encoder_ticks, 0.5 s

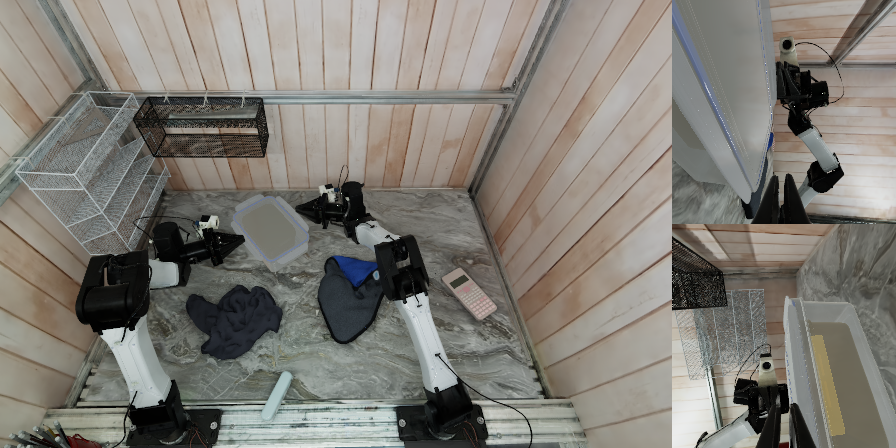R joints 19 154 120 24 -59 84, 573 41 105, 22 97 -10, -7 -9 -99, 5. L joints 8 118 55 48 73 -76, 446 206 122, 41 -91 -8, 3 -8 100, 6. Camera -122 -64 890, 63 -1 -78, -1 -100 0
2265,3800,3408,2322,1380,3000,5,2139,3387,2676,2599,2882,1185,6

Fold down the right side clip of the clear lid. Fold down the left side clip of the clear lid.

2272,3801,3406,2343,1387,3002,5,2131,3412,2687,2607,2863,1171,5
